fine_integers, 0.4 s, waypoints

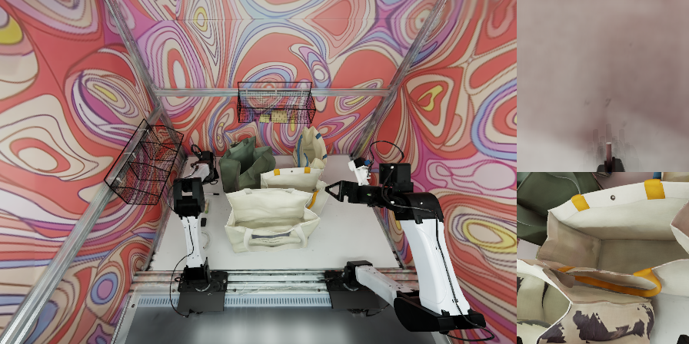R 234 -209 349, 57 54 -62, 24 -83 -50, 92. L 529 363 29, 36 20 -91, 43 -90 -3, 2. Camera -124 67 893, 63 1 -77, 0 -100 -1
23395,-20909,34854,-24015,-801,-8684,9240,52853,36320,2879,-28887,-6425,-6135,154

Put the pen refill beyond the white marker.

23384,-20897,34857,-24012,-810,-8683,9240,53949,35601,1083,-29189,-6040,-6449,0
